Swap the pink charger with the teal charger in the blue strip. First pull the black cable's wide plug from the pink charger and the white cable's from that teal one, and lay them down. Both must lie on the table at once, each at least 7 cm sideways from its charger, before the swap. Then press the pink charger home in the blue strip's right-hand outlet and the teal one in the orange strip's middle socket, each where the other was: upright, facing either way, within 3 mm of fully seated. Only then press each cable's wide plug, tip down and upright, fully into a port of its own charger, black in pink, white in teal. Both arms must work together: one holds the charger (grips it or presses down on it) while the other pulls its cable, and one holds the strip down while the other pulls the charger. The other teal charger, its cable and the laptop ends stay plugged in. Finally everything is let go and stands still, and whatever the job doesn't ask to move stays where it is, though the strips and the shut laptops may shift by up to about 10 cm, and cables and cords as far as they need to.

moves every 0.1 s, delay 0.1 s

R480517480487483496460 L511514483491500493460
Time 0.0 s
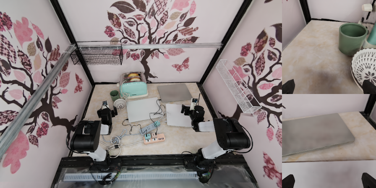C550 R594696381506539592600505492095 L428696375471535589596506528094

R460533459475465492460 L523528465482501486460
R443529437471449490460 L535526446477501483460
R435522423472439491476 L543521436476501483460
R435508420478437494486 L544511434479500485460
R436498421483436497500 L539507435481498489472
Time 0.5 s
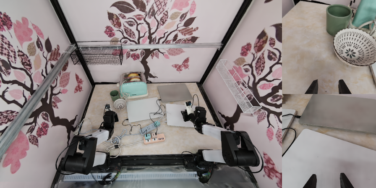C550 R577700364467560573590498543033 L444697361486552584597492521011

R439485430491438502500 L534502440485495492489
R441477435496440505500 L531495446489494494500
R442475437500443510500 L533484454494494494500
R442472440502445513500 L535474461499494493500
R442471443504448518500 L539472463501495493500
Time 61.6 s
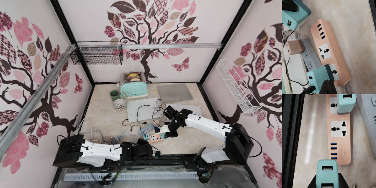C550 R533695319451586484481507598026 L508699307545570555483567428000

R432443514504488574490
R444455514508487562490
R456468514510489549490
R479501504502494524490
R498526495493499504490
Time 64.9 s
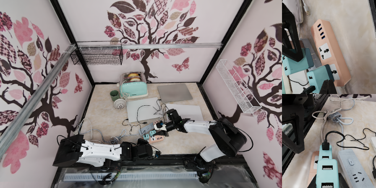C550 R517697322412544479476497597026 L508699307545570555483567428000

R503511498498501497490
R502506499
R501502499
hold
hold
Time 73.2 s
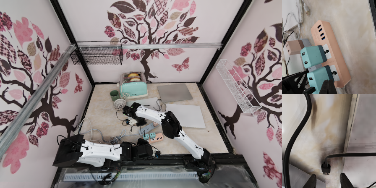C550 R503716351530594518485486598035 L508699307545570555483567428000

R506509502501499499500
R505504502
R504502502
R502501503
R502501504
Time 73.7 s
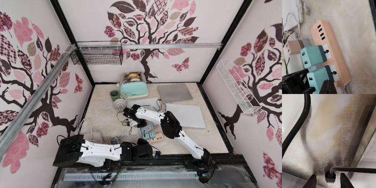C550 R504717351531593518485487598035 L508699307545570555483567428000

R502501503
R502501503
R502501503
R502501503
R501501502
hold
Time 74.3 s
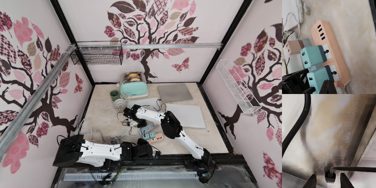C550 R504717351530593519484486598035 L508699307545570555483567428000

hold
hold
R500500501500500500465
R501500500500500500465
R500499501500501500486
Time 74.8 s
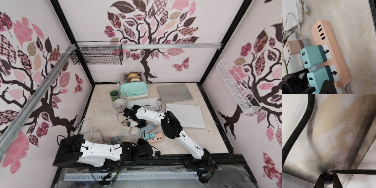C550 R504718351531593519483486598013 L508699307545570555483567428000

R499498501500501500488
R506483493495499499488
R512467485490498497488
R504449478473494512490
R492433473457490529490
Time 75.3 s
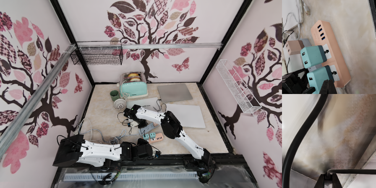C550 R506715348532594512481494598013 L508699307545570555483567428000

R494423478450489545490
R500416481450489555490
R507421486459487561490
R506429490469487567490
R506442493482488571490
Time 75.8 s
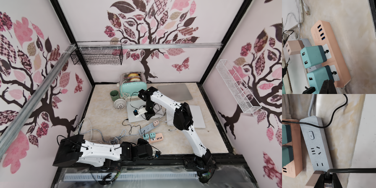C550 R512694349478589461467531589013 L508699307545570555483567428000

R505448501493491576490
R508453505505496576490
R511453509513502576490
R513464508517507565490
R514473509519510554490
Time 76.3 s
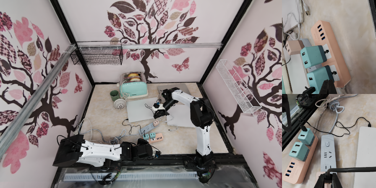C550 R524689349423546457454506589013 L508699307545570555483567428000

R511491501508508529490
R509506492496505508490
R502501493494502501490
R498497494495501500490
R497494498497501501490
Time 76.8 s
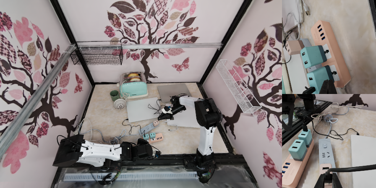C550 R529693348413534464461497592013 L508699307545570555483567428000

R497493498497501501490
R497492498497501501490
R497492497497501502490
R497492498497501502490
R497492498
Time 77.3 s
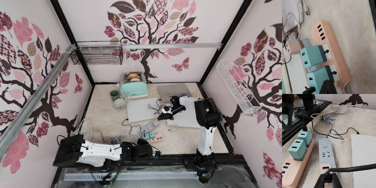C550 R529693348413534464461499592013 L508699307545570555483567428000

R497492499
R498492499
R499493499
R500495499
R500496499
